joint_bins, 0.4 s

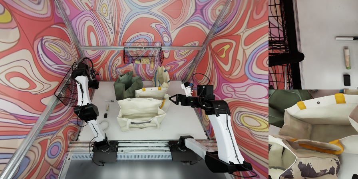R joints 3 60 83 -70 -31 11, 234 -209 349, 57 54 -62, 24 -83 -50, 92. L joints 16 115 135 -89 -5 22, 408 436 283, 33 18 -93, -5 -98 -20, 92. Camera -124 67 893, 63 1 -77, 0 -100 -1

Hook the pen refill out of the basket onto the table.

128 128 128 128 128 128 255 128 128 126 129 126 129 253
